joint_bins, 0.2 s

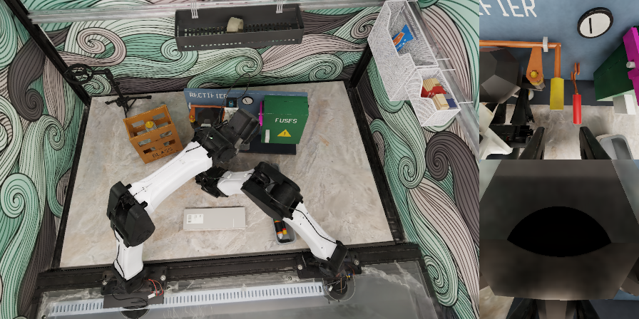R joints 51 137 83 43 58 9, 464 46 111, 99 -13 -10, -13 -99 1, 34. L joints -50 115 109 -48 -27 -35, 389 -37 218, 69 -11 -72, -12 -99 4, 34. Camera -103 -26 992, 46 -2 -89, -7 -100 -1

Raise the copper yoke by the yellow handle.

128 128 128 128 128 128 67 128 130 129 128 127 129 91
